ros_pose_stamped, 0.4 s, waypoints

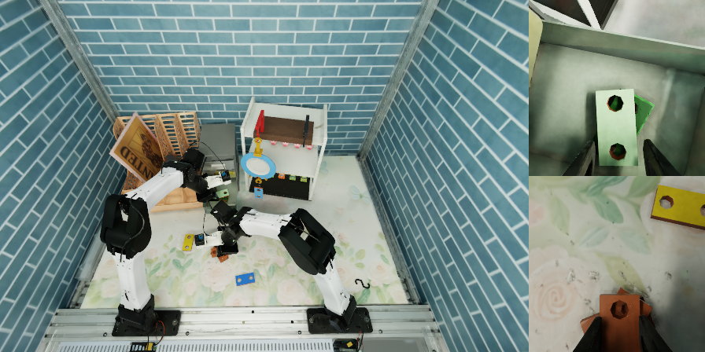R 229 101 28, -12 49 -87, 97 22 -1, 34. L 438 127 93, 22 -40 -89, -95 -30 -10, 44. Camera -128 -60 894, 64 -1 -77, -1 -100 1
right_pose: {position: {x: 0.2288, y: 0.1008, z: 0.0283}, orientation: {x: -0.602, y: -0.755, z: -0.159, w: 0.205}}
right_gripper: {position: 0.0339}
left_pose: {position: {x: 0.4377, y: 0.1273, z: 0.0935}, orientation: {x: 0.778, y: -0.583, z: 0.213, w: 0.097}}
left_gripper: {position: 0.0442}

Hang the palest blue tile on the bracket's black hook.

right_pose: {position: {x: 0.2319, y: 0.0981, z: 0.0779}, orientation: {x: -0.621, y: -0.720, z: -0.177, w: 0.255}}
right_gripper: {position: 0.0281}
left_pose: {position: {x: 0.4376, y: 0.1273, z: 0.0934}, orientation: {x: 0.778, y: -0.583, z: 0.212, w: 0.098}}
left_gripper: {position: 0.0440}
